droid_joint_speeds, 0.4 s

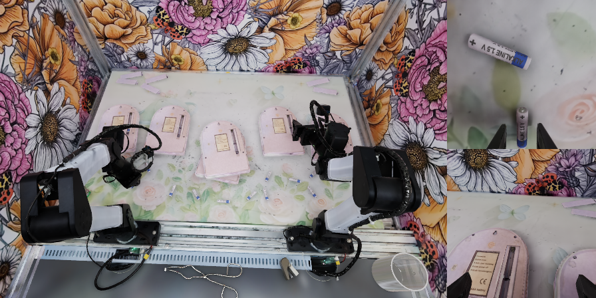R joints -4 90 21 50 -14 -1, 388 -288 115, 94 19 -30, 18 -98 -5, 93. L joints 9 73 31 -46 4 49, 175 320 25, 6 -6 -100, -63 -77 1, 27. Camera -167 -12 842, 51 2 -86, 4 -100 0

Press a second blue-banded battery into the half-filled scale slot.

[0.00, 0.00, 0.00, 0.00, 0.00, 0.00, 0.00, -0.01, 0.01, -0.06, 0.06, -0.01, 0.02, 0.70]
